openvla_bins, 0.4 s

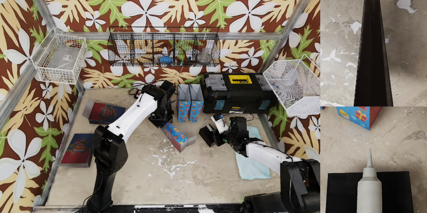R 276 134 917, -32 -6 95, 89 -36 28, 17. L 22 88 839, 20 57 79, 73 -63 27, 26. Camera 878, 0 -62 -78

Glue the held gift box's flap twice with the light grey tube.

128 136 138 129 128 128 35 133 128 120 140 146 159 61
